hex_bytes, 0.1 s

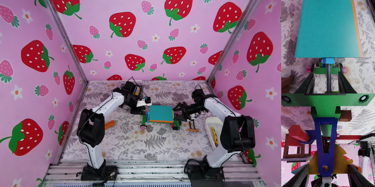R 217 740 432, -79 62 4, -7 -2 -100, 67. L 15 734 453, 66 75 -5, -8 0 -100, 40. Camera 885, -1 77 64, 100 1 0

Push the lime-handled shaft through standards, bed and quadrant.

800800800800800800B6D7BC8027BC7FD7A07FD932
